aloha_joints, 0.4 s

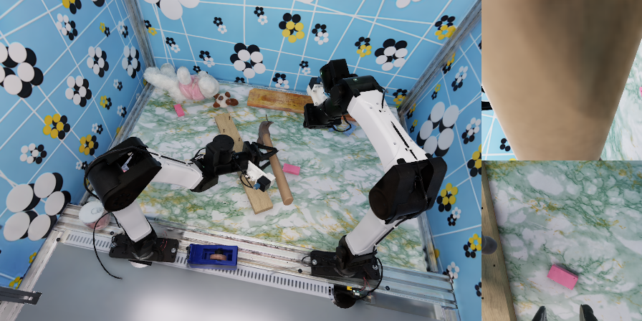R joints 17 96 96 -67 -6 5, 367 -175 224, 34 20 -92, 24 -96 -12, 24. L joints -46 94 37 48 19 84, 273 -63 175, 40 -90 -16, -22 8 -97, 35. Camera -193 13 851, 54 2 -84, 8 -100 2
[-0.805, 1.641, 0.649, 0.840, 0.332, 1.462, 0.39, 0.298, 1.678, 1.671, -1.170, -0.101, 0.082, 0.27]

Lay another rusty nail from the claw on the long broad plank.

[-0.808, 1.634, 0.649, 0.853, 0.325, 1.459, 0.14, 0.301, 1.680, 1.671, -1.175, -0.107, 0.084, 0.26]
